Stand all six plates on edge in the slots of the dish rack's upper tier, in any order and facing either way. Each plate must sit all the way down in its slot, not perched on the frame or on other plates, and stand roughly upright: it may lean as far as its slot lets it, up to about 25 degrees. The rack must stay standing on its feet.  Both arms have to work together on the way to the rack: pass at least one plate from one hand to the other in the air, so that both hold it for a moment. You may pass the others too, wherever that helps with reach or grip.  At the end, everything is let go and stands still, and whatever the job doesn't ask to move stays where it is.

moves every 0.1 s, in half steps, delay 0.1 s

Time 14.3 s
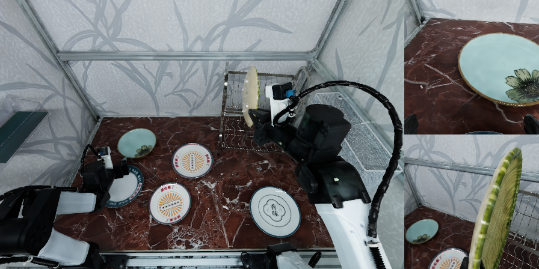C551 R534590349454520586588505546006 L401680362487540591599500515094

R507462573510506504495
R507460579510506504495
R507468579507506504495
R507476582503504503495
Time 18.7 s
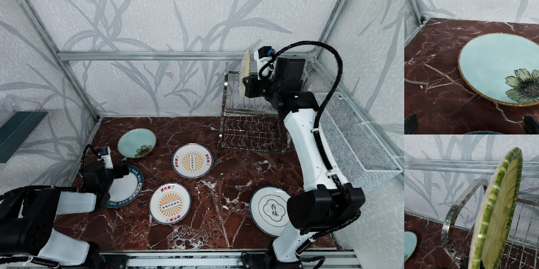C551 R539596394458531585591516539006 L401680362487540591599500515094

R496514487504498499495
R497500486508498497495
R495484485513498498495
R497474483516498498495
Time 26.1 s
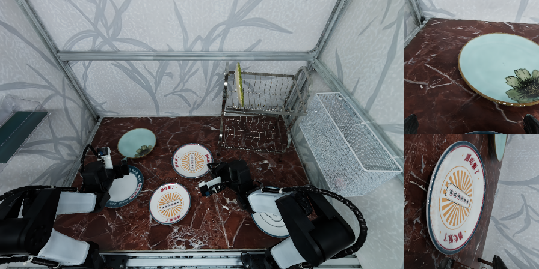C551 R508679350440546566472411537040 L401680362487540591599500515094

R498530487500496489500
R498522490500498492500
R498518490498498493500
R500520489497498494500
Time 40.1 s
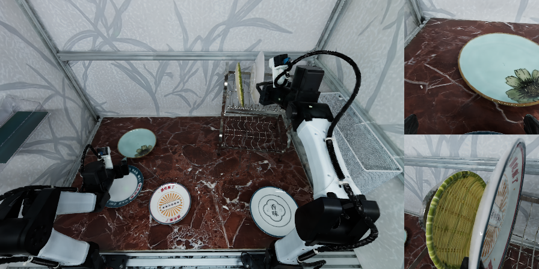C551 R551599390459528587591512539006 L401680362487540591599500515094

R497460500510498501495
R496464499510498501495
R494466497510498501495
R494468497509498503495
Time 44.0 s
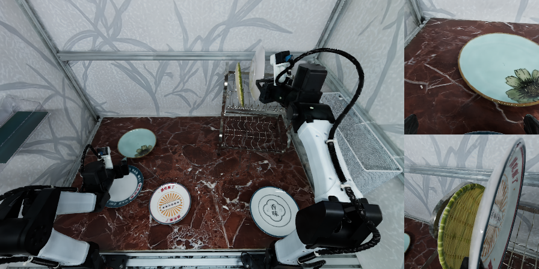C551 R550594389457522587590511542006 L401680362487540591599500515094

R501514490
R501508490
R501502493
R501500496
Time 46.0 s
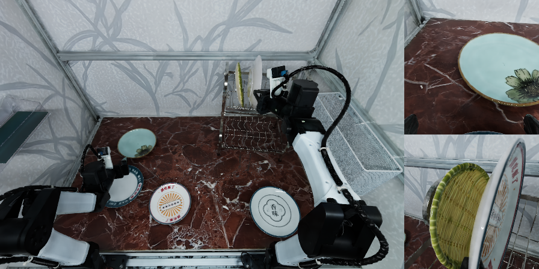C551 R549604388457519588590509542006 L401680362487540591599500515094

R506538500492502500495
R506542500489500500495
R506546500489500500495
R506544500487500502495
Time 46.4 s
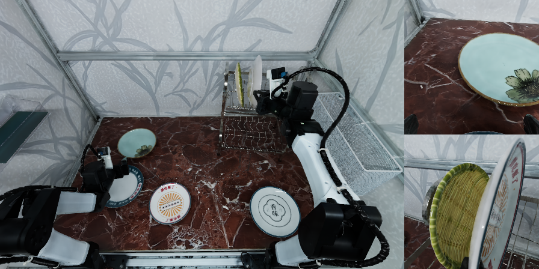C551 R549604388457517588590508543006 L401680362487540591599500515094

R503544500486500500495
R503542500484500502495
R504542499484500502495
R506542500484502502495
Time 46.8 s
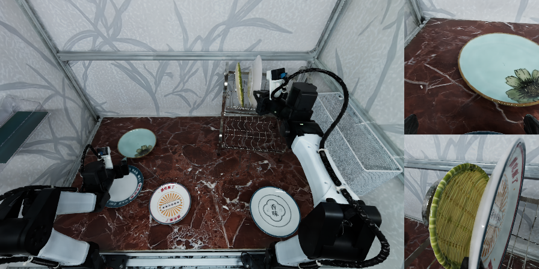C551 R549605388457516589590507543006 L401680362487540591599500515094

R504542499484502502495
R501542499484500502495
R503540500484500502495
R503540500483500500495
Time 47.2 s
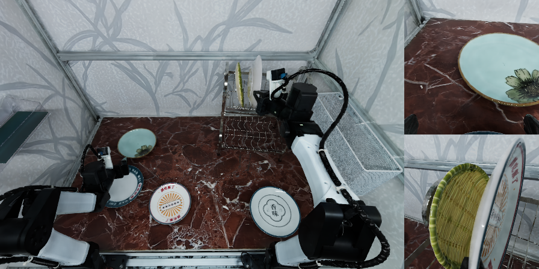C551 R549605388457516589590507543006 L401680362487540591599500515094

R500540500484500502495
R499538499484500502495
R499538499484500502495
R500538500484500502495
R500500500500500500495
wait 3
R500500500500500500535
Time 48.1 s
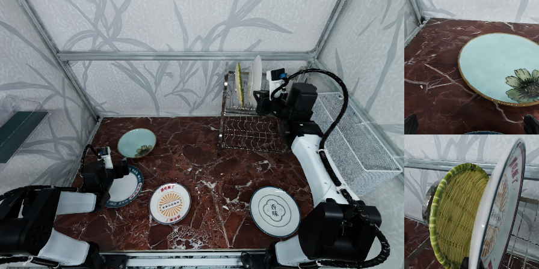C551 R549605388456516589590507543006 L401680362487540591599500515094

R500500500500500500535
R501496501503500500524
R501476504510502498500
R503470506513502498500
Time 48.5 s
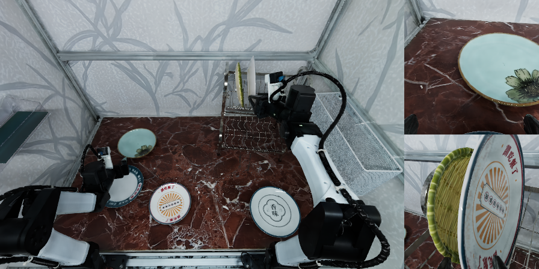C551 R549609387456521587590510543040 L401680362487540591599500515094

R503472506513502498500
R503472506513502498500
R499474504510502498500
R502476474507502498500
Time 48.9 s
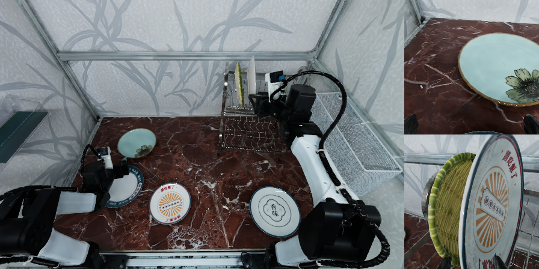C551 R549607388456518588590508543040 L401680362487540591599500515094

R506474445
R508472416
R504476432
R503504442490508490500
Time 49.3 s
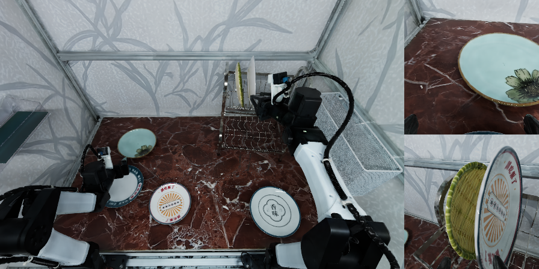C551 R549600378457513589590505543040 L401680362487540591599500515094

R499542452473516482500
R495580445460524475500
R493592435456528468500
R496598429457528464500
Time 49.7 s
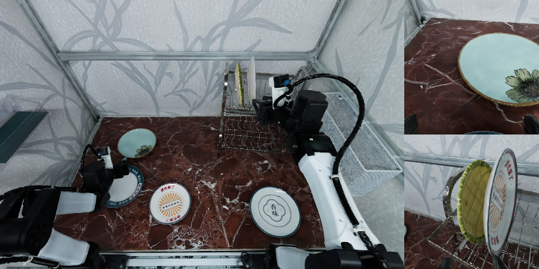C551 R548602372463522590593502538040 L401680362487540591599500515094

R504606429457530464500
R512594447463524470500
R515594447463524470500
R515592445464526468500
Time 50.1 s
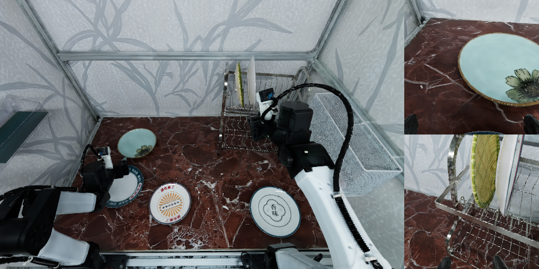C551 R545612362478541588596492528040 L401680362487540591599500515094

R509582448468520472500
R512582442470522471500
R517582439468524469500
R513578443471522472500
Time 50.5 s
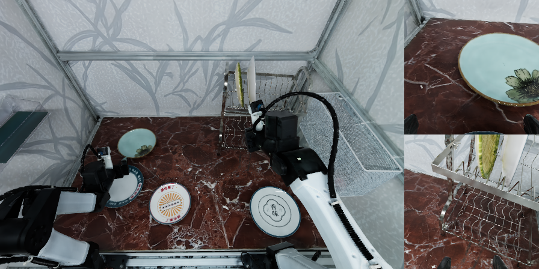C551 R543622354490554584596483523040 L401680362487540591599500515094

R517580439470522471500
R521582435468526469500
R522576437471522472500
R524576435471524469500
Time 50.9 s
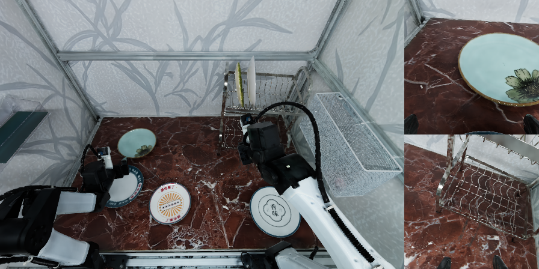C551 R541632347501563577594474520040 L401680362487540591599500515094

R528580430471526467500
R524574435473522468500
R530578432473522465500
R533582432471524461500
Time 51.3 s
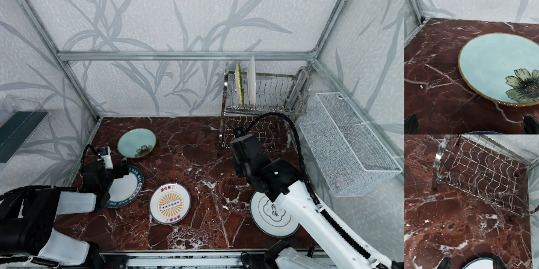C551 R541640338513570571592466516040 L401680362487540591599500515094

R530580434472522462500
R533582432472522459500
R538580426472524457500
R538572429474522458500
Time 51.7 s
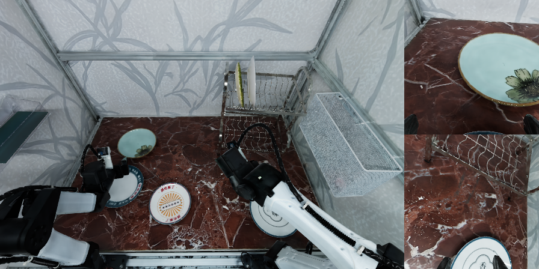C551 R540649331524574563589457515040 L401680362487540591599500515094

R541572426474522455500
R547568423477522452500
R547558428479518455500
R547556426479518452500
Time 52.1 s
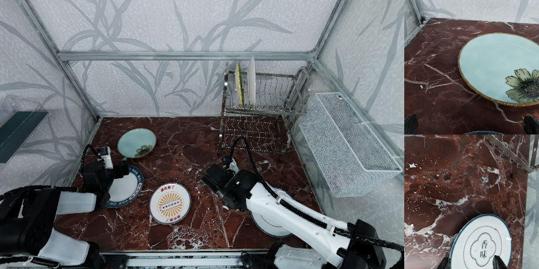C551 R540663321540576550583446515040 L401680362487540591599500515094

R547554426479518449500
R545546430481516451500
R550544431479516449500
R548534436482516452500
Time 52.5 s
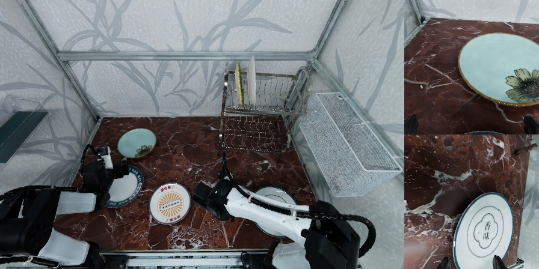C551 R541672313553573542576437514040 L401680362487540591599500515094

R547530437481514454500
R546520444482512458500
R547510451484510459500
R547506457484508459500
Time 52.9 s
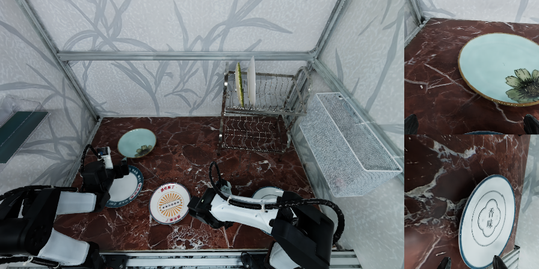C551 R541679308562570537571430513040 L401680362487540591599500515094

R547502460482508458500
R547498462481506459500
R545494465482506461500
R545490465482504461500
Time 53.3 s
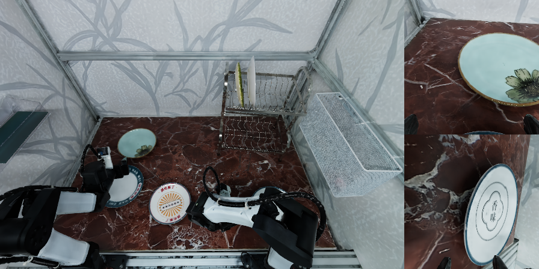C551 R542683305567567532567427513040 L401680362487540591599500515094

R543490467482504461500
R545488468482502461500
R543482472485502463500
R542476474485500466500
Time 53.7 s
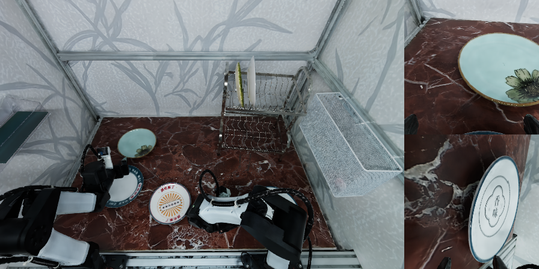C551 R542686303570565529564424514040 L401680362487540591599500515094

R542474477487500468500
R541472478488500469500
R542472479487500468500
R542472479487498468500
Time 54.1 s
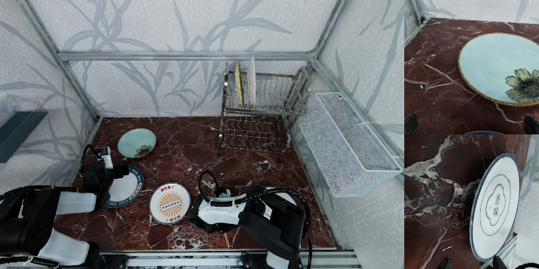C551 R542686303571564529564424513040 L401680362487540591599500515094

R541472481487498471500
R535470484488498475500
R528472488491498480500
R522476491494498483500
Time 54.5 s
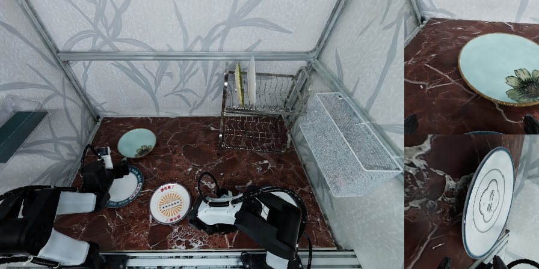C551 R545685301575560527558420516040 L401680362487540591599500515094

R517482494496498487500
R511486497497498492500
R506492500
R501496501
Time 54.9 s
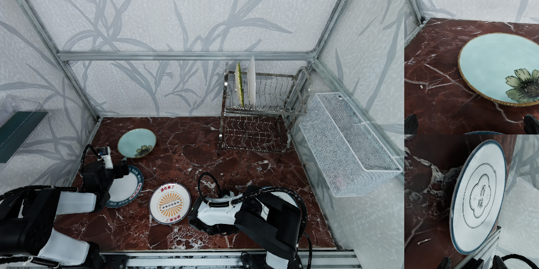C551 R547683300578557526554418518040 L401680362487540591599500515094

hold
hold
hold
hold
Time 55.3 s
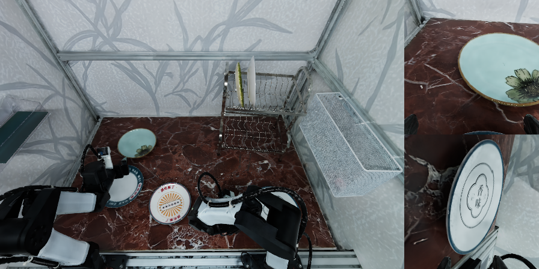C551 R547683300579556526553417518040 L401680362487540591599500515094

R500520503
R501540504
R501556504501500504500
R497568509503500508500
R499564513504500513500
R505560515504500513500
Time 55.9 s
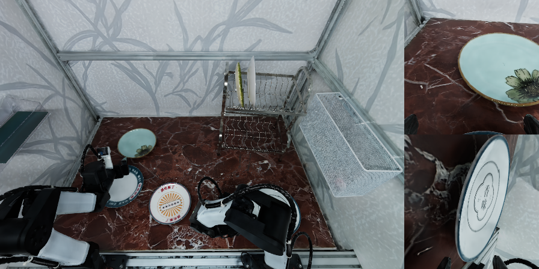C551 R549689300580554526550416520040 L401680362487540591599500515094

R514544520503502511500
R519532521503502511500
R512522520503500508500
R509516520504498510500
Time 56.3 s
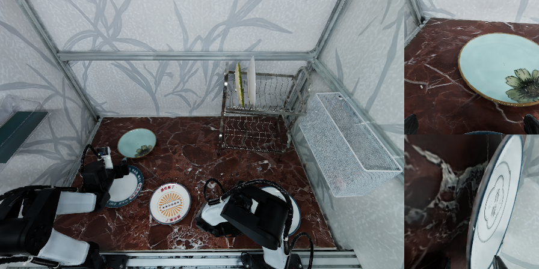C551 R554694301580554525551416519040 L401680362487540591599500515094

R506512520504498510500
R507510518504498510500
R502510516504500513500
R499508516506498514500
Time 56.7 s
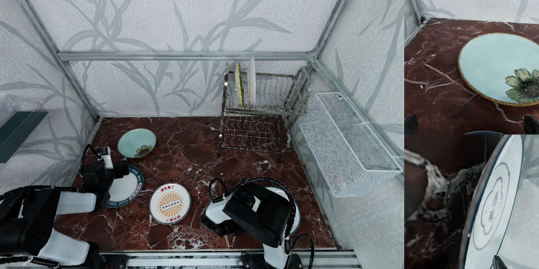C551 R557694302580554525550416520040 L401680362487540591599500515094

R500506517506500514500
R503504517506500511500
R500504517506500511500
R496504516506500508500
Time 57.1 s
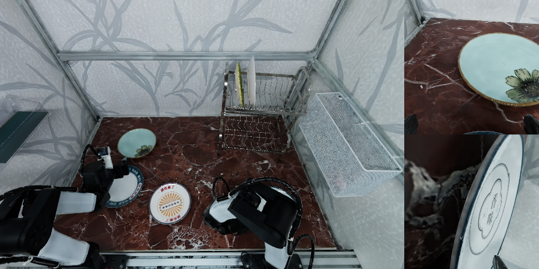C551 R559694303580555525551416520040 L401680362487540591599500515094

R492504514506500511500
R490506513507500510500
R489506512506500511500
R490506510507500510500
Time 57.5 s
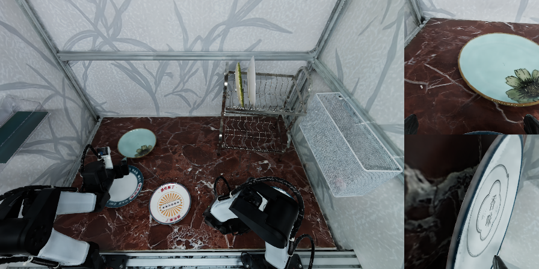C551 R559694303579555526551417520040 L401680362487540591599500515094

R492504509506500508500
R494504506503500506500
R497502503
hold
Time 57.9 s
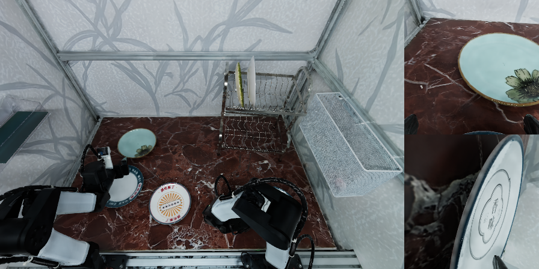C551 R558695304578557527554418519040 L401680362487540591599500515094

hold
hold
hold
R499502501501500501460
R499502501501500501460
